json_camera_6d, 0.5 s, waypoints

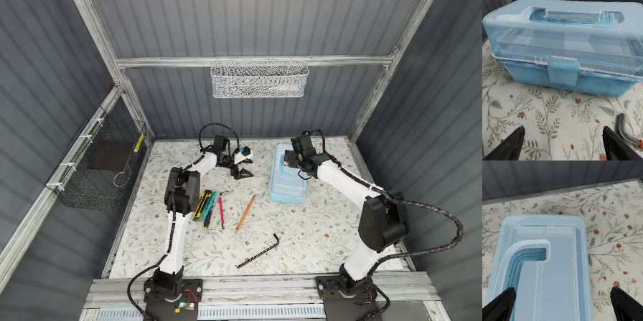R 254 -8 916, 14 -11 98, 98 12 -13, 90. L 43 37 999, 90 26 35, 2 77 -64, 75. Camera 884, -2 -63 -77
{"right": {"position": [0.254, -0.008, 0.916], "rotation": [0.107, -0.986, -0.124, 0.984, 0.123, -0.131], "gripper": 0.090}, "left": {"position": [0.043, 0.037, 0.999], "rotation": [0.436, -0.579, -0.689, 0.019, 0.772, -0.636], "gripper": 0.075}}

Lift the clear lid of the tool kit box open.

{"right": {"position": [0.254, -0.008, 0.917], "rotation": [0.111, -0.986, -0.124, 0.985, 0.126, -0.122], "gripper": 0.090}, "left": {"position": [0.049, 0.041, 0.992], "rotation": [0.418, -0.589, -0.692, -0.016, 0.756, -0.654], "gripper": 0.074}}
